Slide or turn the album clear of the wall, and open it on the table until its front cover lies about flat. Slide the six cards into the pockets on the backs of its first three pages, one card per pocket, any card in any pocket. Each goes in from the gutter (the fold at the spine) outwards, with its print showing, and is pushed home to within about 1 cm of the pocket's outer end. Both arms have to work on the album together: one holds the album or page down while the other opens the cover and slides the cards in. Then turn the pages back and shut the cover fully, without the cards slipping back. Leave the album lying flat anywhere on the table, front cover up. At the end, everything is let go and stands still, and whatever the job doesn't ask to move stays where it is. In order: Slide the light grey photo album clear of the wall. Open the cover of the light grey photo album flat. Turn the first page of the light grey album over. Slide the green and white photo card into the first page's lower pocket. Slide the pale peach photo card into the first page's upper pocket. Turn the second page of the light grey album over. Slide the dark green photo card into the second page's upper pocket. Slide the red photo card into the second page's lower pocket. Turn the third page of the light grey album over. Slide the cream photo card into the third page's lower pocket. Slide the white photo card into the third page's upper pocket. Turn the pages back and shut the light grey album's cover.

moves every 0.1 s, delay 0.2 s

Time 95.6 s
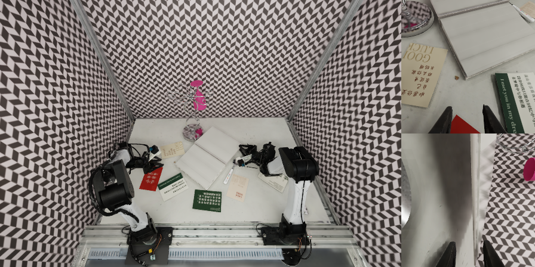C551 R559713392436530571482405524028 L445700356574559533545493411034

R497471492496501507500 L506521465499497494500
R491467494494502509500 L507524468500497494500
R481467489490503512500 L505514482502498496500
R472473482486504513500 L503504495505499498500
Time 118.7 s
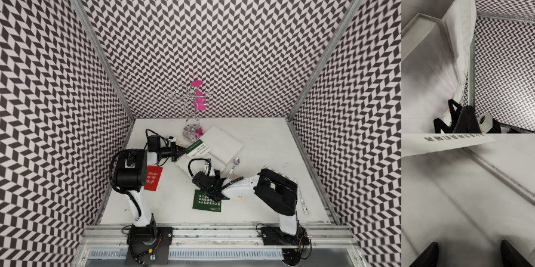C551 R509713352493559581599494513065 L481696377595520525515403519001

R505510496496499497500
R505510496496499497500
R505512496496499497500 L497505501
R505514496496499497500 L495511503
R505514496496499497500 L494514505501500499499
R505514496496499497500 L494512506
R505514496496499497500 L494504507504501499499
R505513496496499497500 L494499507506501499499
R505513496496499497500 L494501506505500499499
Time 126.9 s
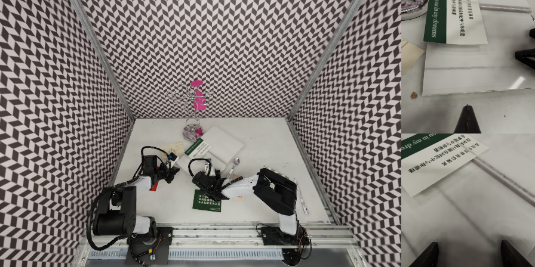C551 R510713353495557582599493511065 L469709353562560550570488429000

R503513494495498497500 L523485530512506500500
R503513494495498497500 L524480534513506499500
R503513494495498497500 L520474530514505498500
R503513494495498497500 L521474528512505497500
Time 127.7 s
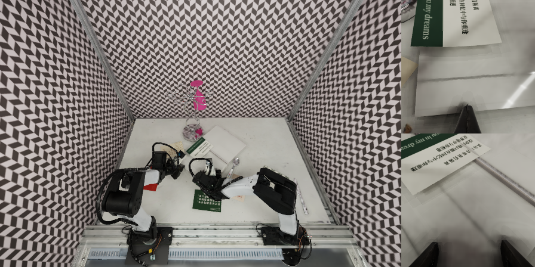C551 R511713354497557582599493509065 L475716361557565549568496426000

R496512489494495498500 L521483516505504497500
R496512489494495498500 L519484513504504497500
R496512489494495498500 L518485512504504496500
R496512489494495498500 L518486510503504496500
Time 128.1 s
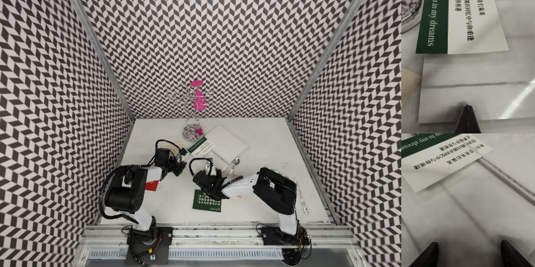C551 R512713354497556583599493508065 L477715365556566551568499426000

R496512489494495498500 L519486510503505495500
R496512489494495498500 L517486507503505495500
R496512489494495498500 L516487505503505495500
R496512489494495498500 L515487503503505495500
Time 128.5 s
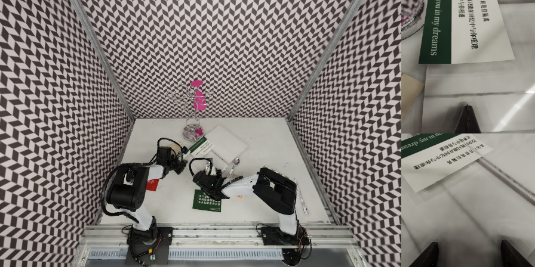C551 R512713354497556583599493508065 L478715368555566551568500427000

R496512489494495498500 L515487503503505495500
R496512489494495498500 L515487503503505495500
R496512489494495498500 L515487503503505495500
R496512489494495498500 L514487502503504495500
R496512489494495498500 L511488502503504496500
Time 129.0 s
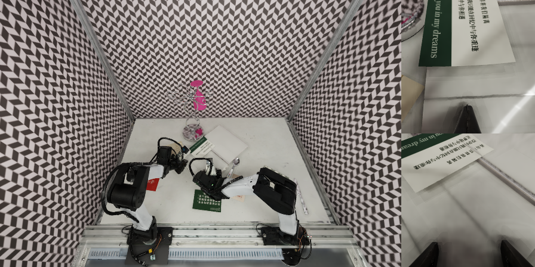C551 R512713354497556583599493508065 L479715368556566551568500426000

R496512489494495498500 L507488502503503496500
R496512489494495498500 L504489504503502497500
R496512489494495498500 L502490505503501498500
R496512489494495498500 L501491505503500499500
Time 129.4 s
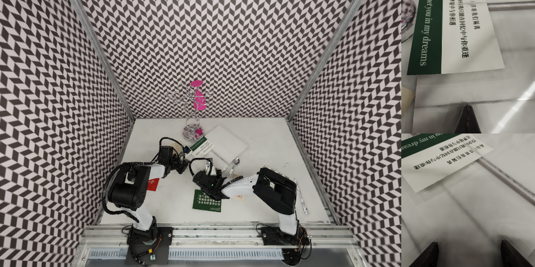C551 R512713354497556583599493508065 L482714368559564549565498424000

R496512490494495498500 L499494503
R496512490494495498500 L499495502
R496512489494495498500 L499495502
R496512489494495498500 L500496502
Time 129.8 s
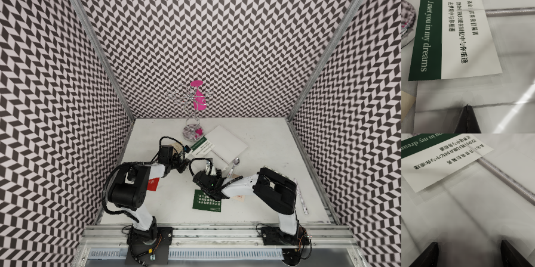C551 R512713354497556583599493508065 L482713368560563549565498424000

R496512489494495498500 L500496502
R496512489494495498500 L500496502
R496512489494495498500 L499497501
R496512489494495498500
R496512489494495498500
R496512489494495498500
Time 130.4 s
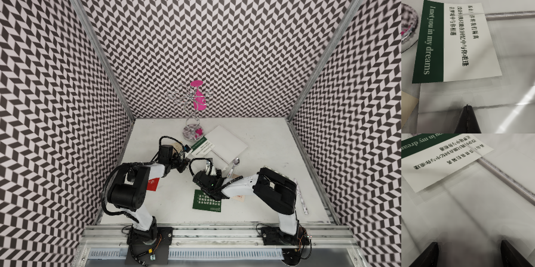C551 R512713354497556583599493508065 L482712369560562550565499424000

R496512489494495498500 L499502499
R496512489494495498500 L499502499
R496512489494495498500
R496512489494495498500
R496512489494495498500 L500502499
R496512489494495498500
R496512489494495498500
R496512489494495498500 L500490501499504501500
R496512489494495498500 L501479501498509502500
R496512490494495498500 L510468509497509504500
R496512489494495498500 L517462515497508504500
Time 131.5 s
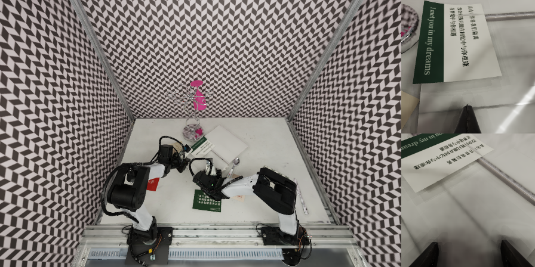C551 R512713354497556583599493508065 L482711369560563549564499423000

R496512489494495498500 L524476518494505505500
R496512489494495498500 L528492517491504507500
R496512490494495498500 L525508515489502508500
R496512489494495498500 L523521517487500509500
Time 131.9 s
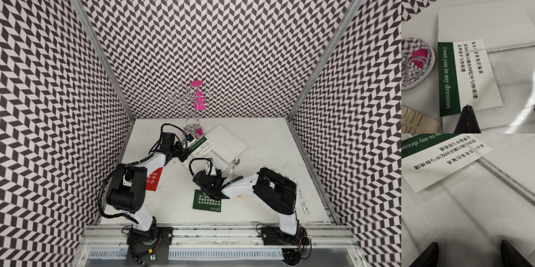C551 R512713354497556583599493508065 L488696378562562548559503420000

R496512489494495498500 L522523519487499509500
R496512489494495498500 L523520521488498509500
R496512489494495498500 L524521522489498509500
R496512489494495498500 L521524520489498509500
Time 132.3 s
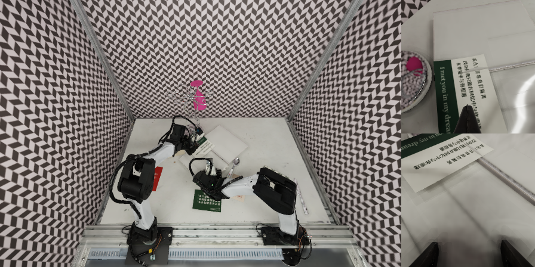C551 R512713354497556583599493508065 L497696386559568543557503418000

R496512489494495498500 L517526516490498508500
R496512490494495498500 L512530511490498508500
R496512489494495498500 L509529506490499508500
R496512489494495498500 L508526504491499507500
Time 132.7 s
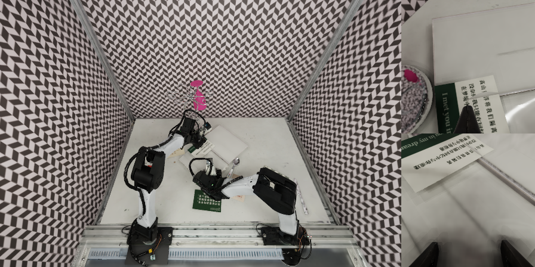C551 R512713354497556583599493508065 L505699394555573541558503418000

R496512489494495498500 L505525501492499505500
R496512489494495498500 L502526497493499504500
R496512489494495498500 L500523496494500503500
R496512489494495498500 L500523497495500503500
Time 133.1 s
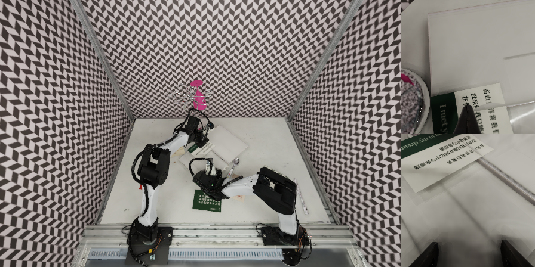C551 R512713354497556583599493508065 L508702397551577539558502419000

R496512489494495498500 L501524497495500502500
R496512489494495498500 L501524497495500502500
R496512489494495498500 L501525497496500502500
R496512490494495498500 L501526497496500502500
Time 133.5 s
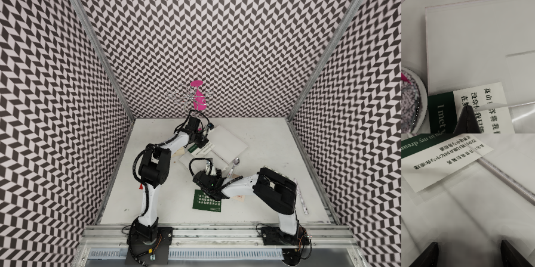C551 R512713354497556583599493508065 L508704397551577538559501419000

R496512490494495498500 L501524497496500502500
R496512489494495498500 L500524496496500502500
R496512489494495498500 L500522495496500502500
R496512489494495498500 L500521495496500502500
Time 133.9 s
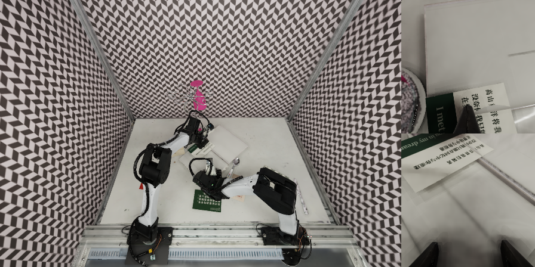C551 R512713354497556583599493508065 L508706397551577538559501419000

R496512489494495498500 L500520495496500502500
R496512489494495498500 L500519496496500502500
R496512489494495498500 L500517496496500502500
R496512489494495498500 L500513496497500502500
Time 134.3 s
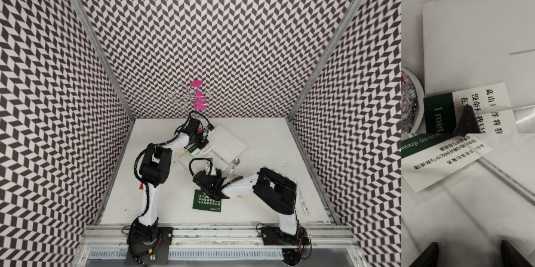C551 R512713354497556583599493508065 L508707397550578538559501419000

R496512489494495498500 L500510496497500502500
R496512489494495498500 L499510496497500502500
R496512489494495498500 L499509496497500501500
R496512489494495498500 L499509496497500501500
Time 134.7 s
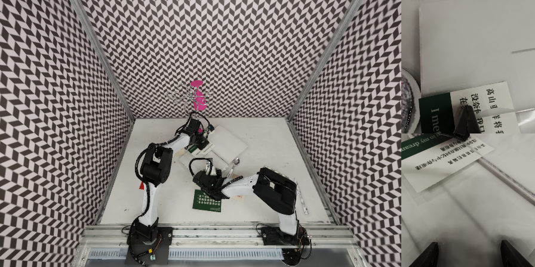C551 R512713354497556583599493508065 L508708397550578537559501419000

R496512489494495498500 L498509495497500502500
R496512489494495498500 L498509495497500502500
R496512490494495498500 L498508495497500502500
R496512490494495498500 L498508495497500501500
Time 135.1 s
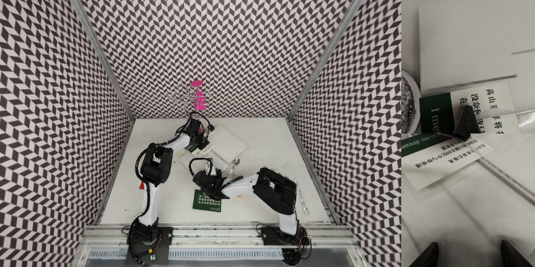C551 R512713354497556583599493508065 L508709397551578538559501419000

R496512489494495498500 L498508495497501501500
R496512489494495498500 L498508495497501501500
R496512489494495498500 L498508495497500502500
R496512489494495498500 L498508496497500502500
R496513489494495498500 L499510495497501502500
R496512489494495498500 L500512494497501501500
R496512489494495498500 L501512492497501501500
R496512489494495498500 L502513491497501502500
R496512489494495498500 L502513489496501502500
R496513489494495498500 L502513488496501502500
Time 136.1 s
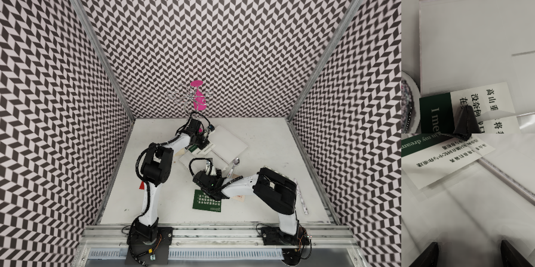C551 R512713354497556583599493508065 L509709398551577538559501419000

R496512489494495498500 L501513488496500502500
R496512490494495498500 L500513488495500502500
R496512490494495498500 L498513488495500502500
R496512489494495498500 L497513488495500502500
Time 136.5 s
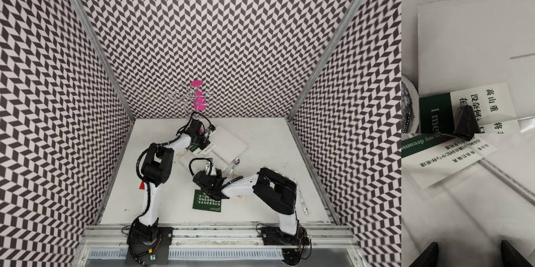C551 R512713354497556583599493508065 L510709398551577539558502419000

R496512489494495498500 L497513488494500502500
R496512489494495498500 L497513488494501502500
R496512489494495498500 L497513487494501503500
R496512489494495498500 L497513488495501503500
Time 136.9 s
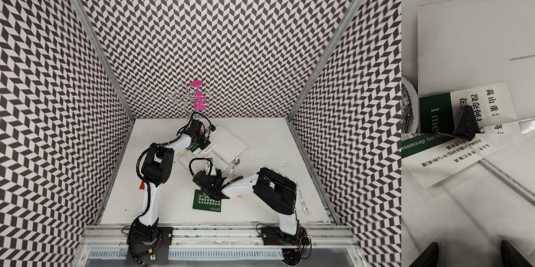C551 R512713354497556583599493508065 L511709398551576539559502419000

R496512489494495498500 L497512488495501502500
R496512489494495498500 L497512489495501502500
R496512489494495498500 L497512488495501502500
R496512489494495498500 L497513488494501503500
R496512490494495498500 L497513488494501503500
R496512489494495498500 L499512489495500502500
R496512489494495498500 L501510490495500502500
R496512489494495498500 L502508492495500502500
R496512489494495498500 L504506493495500503500
R496512489494495498500 L503502496495500502500
R496512489494495498500 L501499497495500502500
R496512489494495498500 L500495496496500502500
R496512489494495498500 L500489497497500501500
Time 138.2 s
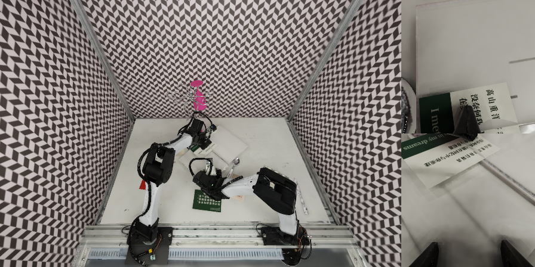C551 R512713354497556583599493508065 L512709398550578538559502419000

R496512490494495498500 L498479496499500499500
R496512490494495498500 L496468494501501497500
R496512489494495498500 L487458486503501494500
R496512489494495498500 L477449477505501491500
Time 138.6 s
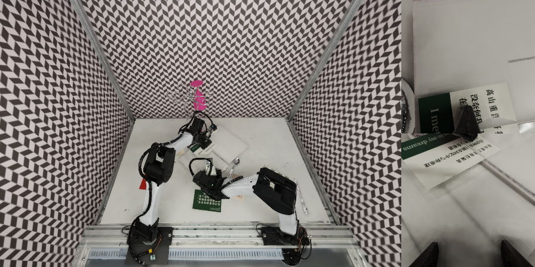C551 R512713354497556583599493508065 L512709398549579536559500419000

R496512489494495498500 L471448469508501489500
R496512489494495498500 L469446475513501486500
R496512489494495498500 L472443483518501484500
R496512489494495498500 L486442499520502485500
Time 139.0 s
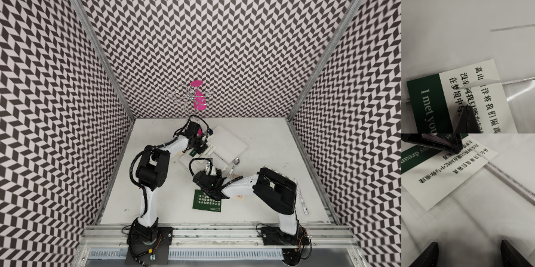C551 R512713354497556583599493508065 L504709385549582530559494420000

R496512489494495498500 L488442501523503484500
R496512489494495498500 L487446498524503484500
R496512489494495498500 L478451488523503484500
R496512489494495498500 L484448497523503485500
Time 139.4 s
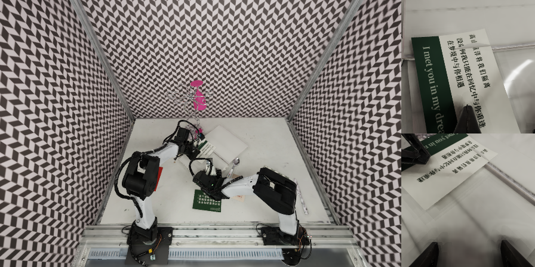C551 R512713354497556583599493508065 L495707377554577533561491421000

R496512490494495498500 L488448502525504486500
R496512489494495498500 L489452502525504486500
R496512489494495498500 L484458495524504486500
R496513489494495498500 L481459494524504487500
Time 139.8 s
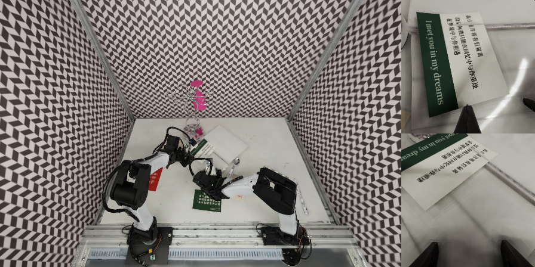C551 R512713354497556583599493508065 L488707369560571537561489422000

R496512489494495498500 L482464495524504488500
R496512489494495498500 L482470494524505490500
R496512489494495498500 L487472498523505492500
R496512490494495498500 L496472508521505494500
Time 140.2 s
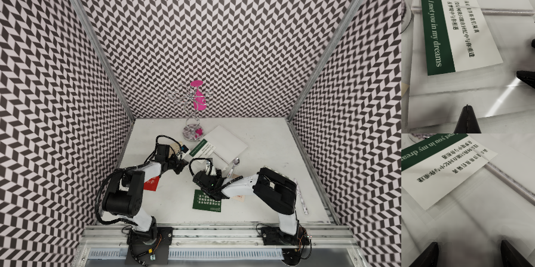C551 R512713354497556583599493508065 L479710361564565540562487423000

R496512489494495498500 L505469519521505496500
R496512489494495498500 L511470526520505497500
R496512489494495498500 L514477527517504499500
R496512489494495498500 L516481529515504500500
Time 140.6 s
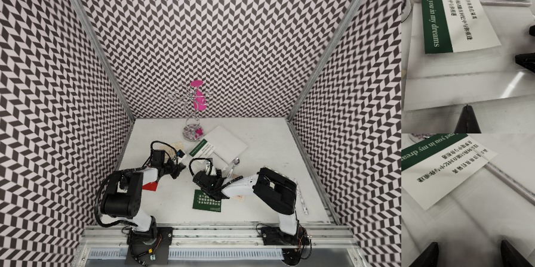C551 R512713354497556583599493508065 L477712358566562542561488422000

R496512489494495498500 L517478535515503501500
R496512489494495498500 L511472534516501500500
R495512489494494498500 L511476532514500501500
R495512489494494498500 L511479529512500502500
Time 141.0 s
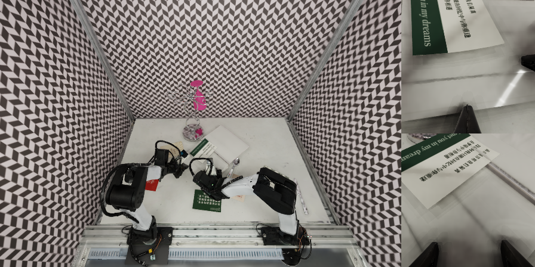C551 R512713354498556583599493507065 L480716361567563539559488420000

R494512489494494498500 L511480529512500502500
R493512488493494498500 L511482526510500502500
R492512488493493499500 L509483522509499502500
R492512488493493499500 L507485520507499502500
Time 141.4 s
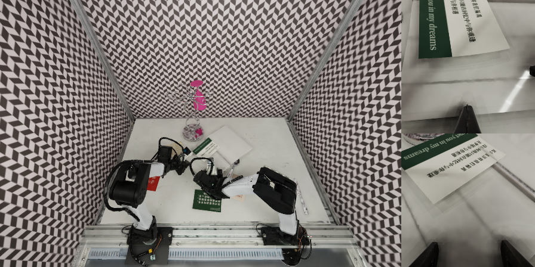C551 R513713355499556583600492506065 L484715365566563540557492418000

R492512488493493498500 L504485517506498502500
R492512488493493499500 L504486516506498501500
R492512488493493499500 L504487515505498500500
R492512488493493499500 L505487515505499500500
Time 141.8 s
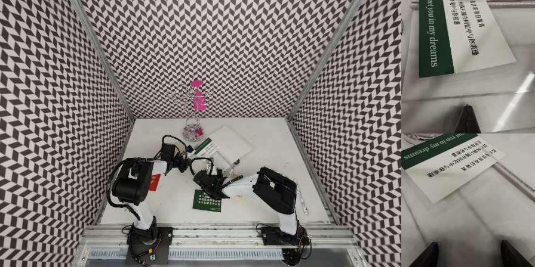C551 R513713355499556583600492506065 L486715369565564541557495418000

R492512488493493499500 L503487513505499500500
R492512488493493499500 L501488511505499500500
R492512488493493499500 L500488509505499500500
R492512488493493499500 L500488509505499500500
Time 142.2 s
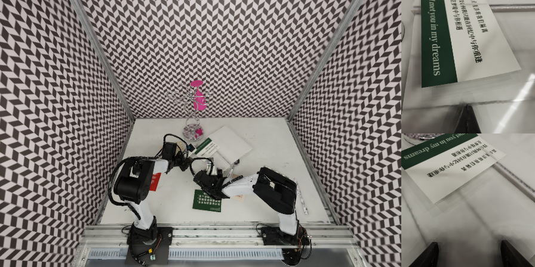C551 R513713355499556583600492506065 L487715370565564542557495418000

R492512488493493499500 L500488509505499500500
R492512488493493499500 L500488509505499500500
R492512488493493499500 L500488508505499500500
R492512488493493499500 L500488508504499500500
R492512488493493499500 L500489507504499500500
R492512488493493499500 L500489506504499499500
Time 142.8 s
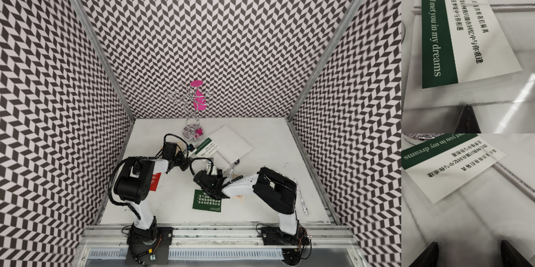C551 R513713355499556583600492506065 L487715371564564542557496418000

R492512488493493499500 L501490504503500498500
R492512488493493499500 L501490504503500498500
R492512488493493499500 L501490504503501498500
R492512488493493499500 L501490503503501499500
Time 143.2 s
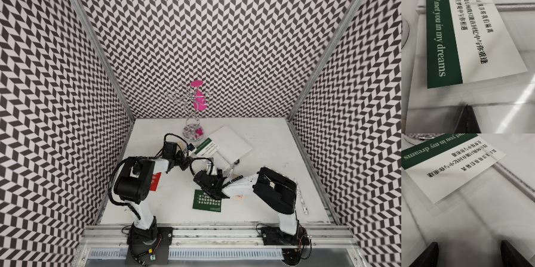C551 R513713355499556583600492506065 L487715372563565543559497419000

R492512488493493499500 L502490503503501499500
R492512488493493499500 L502491502503501499500
R492512488493493499500 L502494502
R492512488493493499500 L501498501
R492512488493493499500
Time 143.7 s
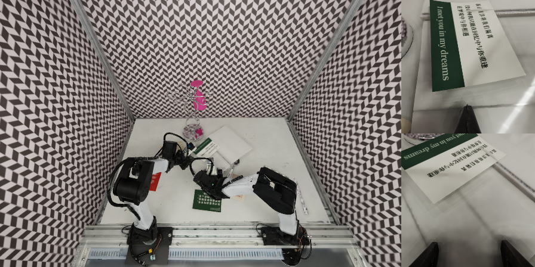C551 R513713355499556583600492506065 L487713372563563545559498419000

R492512488493493499500
R492512488493493499500 L500488499500500500514
R492512488493493499500 L498476498500499500510
R492512488493493499500 L505466501498497502525
R492512488493493499500 L512463503496495504517
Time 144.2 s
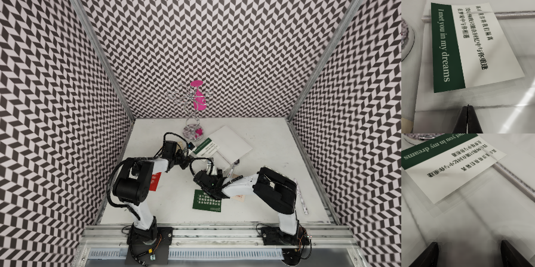C551 R513713355499556583600492506065 L487711373563563545559499419007

R492512488493493499500 L520478512492494506519
R492512488493493499500 L523496516489493507510
R492512488493493499500 L521510521487491509505
R492512488493493499500 L522525521485490510500
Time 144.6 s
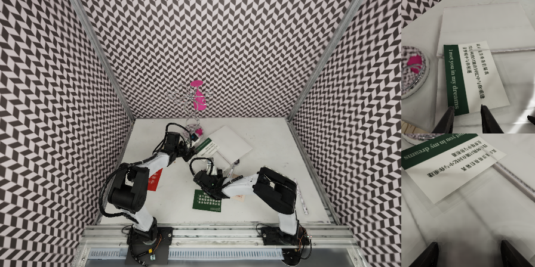C551 R513713355499556583600492506065 L494694378563560549560504420033

R492512488493493499500 L523532518484490510500
R492512488493493499500 L522531515486491510500
R492512488493493499500 L520531514487492510500
R492512488493493499500 L516532513488492509500
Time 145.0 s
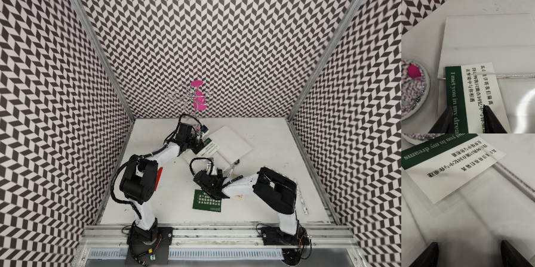C551 R513713355499556583600492506065 L504693387557566548563502422036

R492512488493493499500 L513533511489493509500
R492512488493493499500 L507532506489494508500
R492512488493493499500 L504532503490495508500
R492512488493493499500 L502530502491496508500
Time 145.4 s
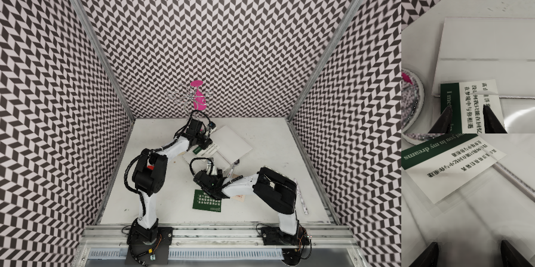C551 R513713355499556583600492506065 L512695392552571547566501425036

R492512488493493499500 L502530502492497507500
R492512488493493499500 L502530501492497507500
R492512488493493499500 L501530499492497506500
R492512488493493499500 L500530499493497506500
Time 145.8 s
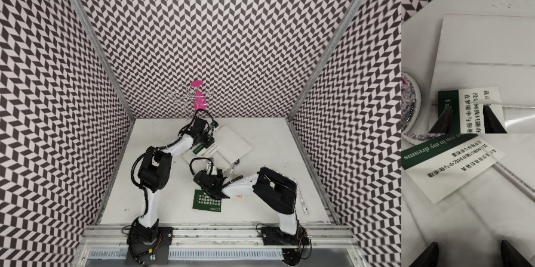C551 R513713355499556583600492506065 L515698395549574546567501426036

R492512488493493499500 L500530498493498505500
R492512488493493499500 L499530498494498505500
R492512488493493499500 L498527497494498505500
R492512488493493499500 L497525497495498504500
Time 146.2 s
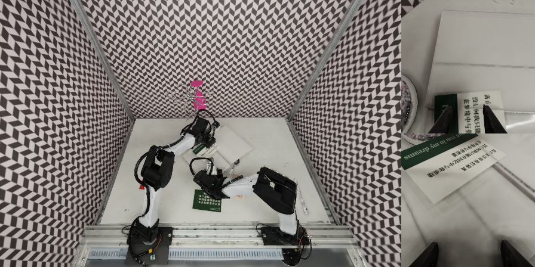C551 R513713355499556583600492506065 L516700396548576544568500426036

R492512488493493499500 L498522497495498504500
R492512488493493499500 L497522497495498504500
R492512488493493499500 L497521497495498504500
R492512488493493499500 L497522497495498504500
R492512488493493499500 L498520496496498504500
